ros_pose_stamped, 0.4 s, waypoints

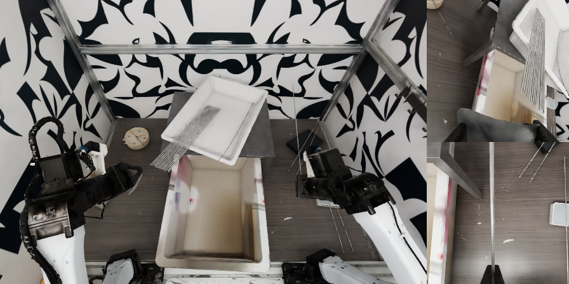R 216 -243 263, 50 5 -86, -1 -100 -6, 2. L 198 267 354, 68 -37 -63, 12 -79 60, 61. Camera -106 48 903, 61 -1 -79, 0 -100 1
right_pose: {position: {x: 0.2161, y: -0.2428, z: 0.2630}, orientation: {x: -0.965, y: 0.012, z: -0.258, w: 0.030}}
right_gripper: {position: 0.0017}
left_pose: {position: {x: 0.1982, y: 0.2671, z: 0.3542}, orientation: {x: 0.887, y: 0.168, z: 0.332, w: 0.273}}
left_gripper: {position: 0.0615}

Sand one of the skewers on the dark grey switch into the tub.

right_pose: {position: {x: 0.1763, y: -0.2026, z: 0.2730}, orientation: {x: -0.958, y: -0.058, z: -0.277, w: 0.052}}
right_gripper: {position: 0.0000}
left_pose: {position: {x: 0.1880, y: 0.2272, z: 0.4042}, orientation: {x: 0.843, y: 0.133, z: 0.408, w: 0.324}}
left_gripper: {position: 0.0560}
